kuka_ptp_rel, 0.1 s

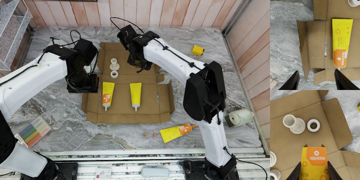R joints 37 132 117 -58 22 54, 450 -51 85, 42 -15 -89, -35 -94 -1, 42. L joints -24 98 74 -62 -2 -22, 301 179 98, 9 -1 -100, -2 -100 0, 63. Camera -5 8 702, 45 -3 -89, -2 -100 3

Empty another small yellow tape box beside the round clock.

R: PTP_REL {A1 0.30, A2 -1.17, A3 -2.01, A4 2.13, A5 -0.38, A6 -0.22}
R: GRIP(41.0)
L: PTP_REL {A1 -0.03, A2 -1.13, A3 -1.45, A4 1.84, A5 -0.43, A6 0.86}
L: GRIP(63.0)
